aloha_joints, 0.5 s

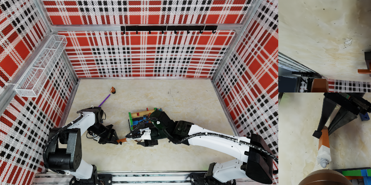R joints 59 82 58 -20 -18 -39, 170 64 183, 11 74 -66, 95 12 29, 55. L joints -2 88 49 -64 40 -78, 187 187 83, -21 -63 -75, 97 -21 -9, 13. Camera -121 64 886, 64 -1 -77, -1 -100 0
[-0.039, 1.542, 0.848, -1.114, 0.703, -1.366, 0.15, 1.022, 1.439, 1.020, -0.350, -0.314, -0.682, 0.61]

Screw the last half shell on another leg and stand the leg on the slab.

[-0.039, 1.545, 0.857, -1.118, 0.701, -1.361, 0.00, 1.022, 1.439, 1.020, -0.350, -0.315, -0.682, 0.17]
